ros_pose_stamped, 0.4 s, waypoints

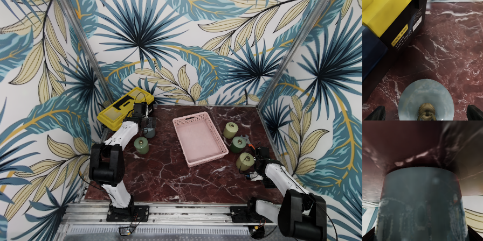R 162 -451 58, -2 -68 -73, 100 -7 4, 79. L 475 262 131, 63 -1 -78, -2 -100 -1, 88. Camera -97 59 880, 62 -1 -79, 0 -100 2
right_pose: {position: {x: 0.1624, y: -0.4506, z: 0.0581}, orientation: {x: 0.687, y: 0.629, z: -0.253, w: 0.263}}
right_gripper: {position: 0.0787}
left_pose: {position: {x: 0.4745, y: 0.2625, z: 0.1315}, orientation: {x: -0.943, y: 0.010, z: -0.334, w: 0.000}}
left_gripper: {position: 0.0885}

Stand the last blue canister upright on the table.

right_pose: {position: {x: 0.1521, y: -0.4533, z: 0.0582}, orientation: {x: 0.677, y: 0.631, z: -0.276, w: 0.259}}
right_gripper: {position: 0.0374}
left_pose: {position: {x: 0.4744, y: 0.2625, z: 0.1313}, orientation: {x: -0.943, y: 0.010, z: -0.334, w: 0.000}}
left_gripper: {position: 0.0894}
